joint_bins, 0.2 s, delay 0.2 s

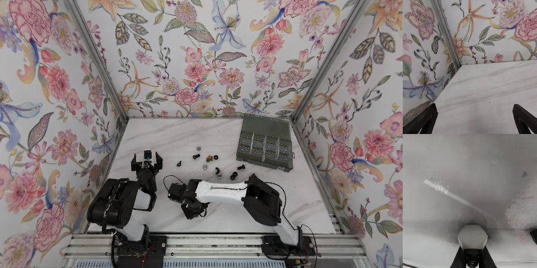R joints 72 125 93 -57 0 39, 133 88 15, -1 0 -100, 52 -85 0, 15. L joints -7 91 11 77 -23 12, 362 329 144, 96 29 -5, 27 -94 -23, 95. Camera -126 57 890, 64 0 -77, 0 -100 0

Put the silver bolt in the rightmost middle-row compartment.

125 119 136 110 128 124 0 128 128 128 128 128 128 255
